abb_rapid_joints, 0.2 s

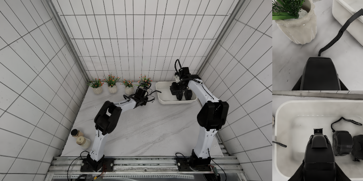R joints 3 120 112 -55 0 1, 512 -275 153, 46 2 -89, 6 -100 0, 43. L joints -34 126 88 -7 -6 -5, 481 -12 51, 63 -33 -70, -48 -88 -1, 45. Camera -53 61 796, 65 0 -76, 0 -100 0
T_ROB_R: MoveAbsJ [2.8,119.8,112.1,-54.9,-0.3,0.6], vmax, fine, tool0;
T_ROB_R: g_MoveTo 43.3;
T_ROB_L: MoveAbsJ [-34.4,126.0,87.5,-6.5,-5.7,-4.6], vmax, fine, tool0;
T_ROB_L: g_MoveTo 45.3;

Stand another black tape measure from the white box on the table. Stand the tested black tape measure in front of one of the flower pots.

T_ROB_R: MoveAbsJ [2.9,116.7,112.2,-53.9,0.1,0.9], vmax, fine, tool0;
T_ROB_R: g_MoveTo 29.7;
T_ROB_L: MoveAbsJ [-34.4,124.5,88.5,-4.5,-6.0,-4.7], vmax, fine, tool0;
T_ROB_L: g_MoveTo 30.3;
